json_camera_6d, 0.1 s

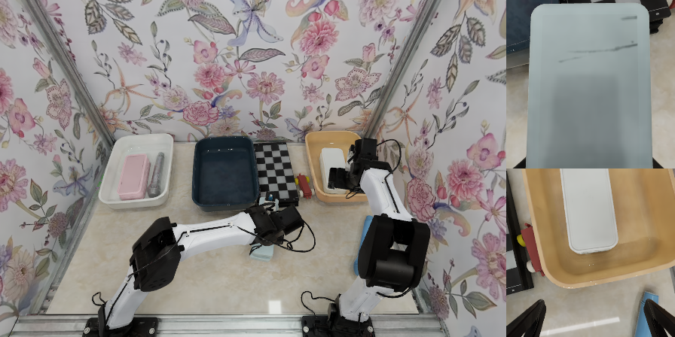R 316 52 917, 8 19 98, 98 14 -10, 93. L 40 197 879, 2 14 99, 99 13 -4, 65. Camera 888, 1 -64 -77
{"right": {"position": [0.316, 0.052, 0.917], "rotation": [0.160, -0.971, 0.178, 0.984, 0.143, -0.104], "gripper": 0.093}, "left": {"position": [0.040, 0.197, 0.879], "rotation": [0.138, -0.981, 0.137, 0.990, 0.134, -0.038], "gripper": 0.065}}

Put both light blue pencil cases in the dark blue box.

{"right": {"position": [0.316, 0.052, 0.917], "rotation": [0.160, -0.971, 0.177, 0.984, 0.143, -0.104], "gripper": 0.094}, "left": {"position": [0.016, 0.146, 0.877], "rotation": [0.100, -0.991, 0.085, 0.994, 0.096, -0.054], "gripper": 0.024}}
